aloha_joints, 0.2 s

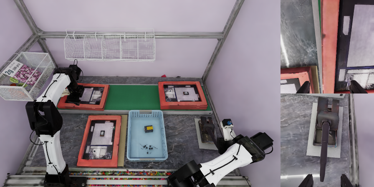R joints -65 58 51 -62 -29 -62, 163 -465 168, 55 -10 -83, 0 -99 12, 35. L joints -1 123 116 -78 -6 -88, 437 317 129, 8 9 -99, 100 -5 7, 56. Camera -108 -61 873, 63 0 -78, 0 -100 1
[-0.015, 2.140, 2.025, -1.364, -0.107, -1.535, 0.60, -1.134, 1.014, 0.898, -1.088, -0.497, -1.086, 0.38]

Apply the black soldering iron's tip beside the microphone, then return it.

[-0.015, 2.140, 2.025, -1.364, -0.107, -1.535, 0.61, -1.302, 0.977, 0.811, -1.099, -0.616, -1.216, 0.39]
